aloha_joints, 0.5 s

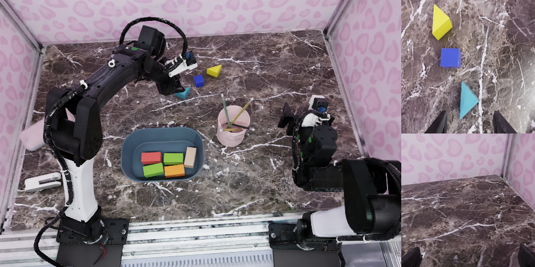R joints 0 89 13 65 2 3, 369 -310 110, 98 -4 -21, -5 -100 -5, 94. L joints -18 123 100 -42 23 46, 460 76 92, 23 -51 -83, -93 -36 -3, 48. Camera -47 -10 851, 40 1 -92, 3 -100 0
[-0.320, 2.139, 1.737, -0.727, 0.407, 0.797, 0.51, -0.004, 1.550, 0.219, 1.134, 0.038, 0.050, 1.00]

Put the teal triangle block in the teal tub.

[-0.306, 2.210, 1.789, -0.781, 0.450, 0.856, 0.51, -0.004, 1.550, 0.219, 1.134, 0.038, 0.050, 1.00]
